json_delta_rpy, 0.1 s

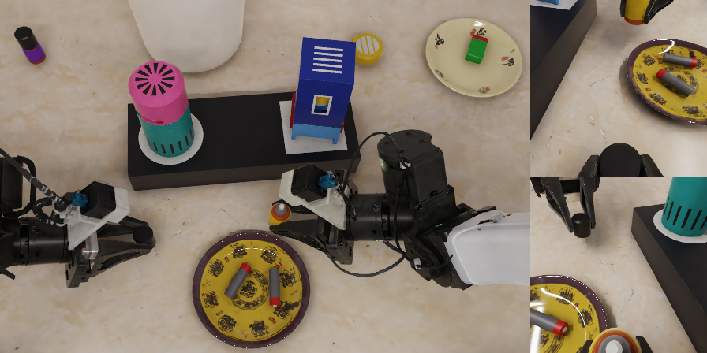R 253 -39 71, 15 89 -42, 99 -16 0, 27. L 233 146 50, 18 -88 -44, -97 -23 7, 25. Camera 3 -2 745, 41 -2 -91, -1 -100 2

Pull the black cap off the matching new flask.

{"right": {"position": {"x": 6.0, "y": -14.0, "z": -2.4}, "rotation": {"roll": 0.4, "pitch": -0.1, "yaw": -1.2}, "grip": 0.00}, "left": {"position": {"x": 0.0, "y": 0.9, "z": -7.9}, "rotation": {"roll": -0.1, "pitch": 0.2, "yaw": 0.4}, "grip": 0.00}}
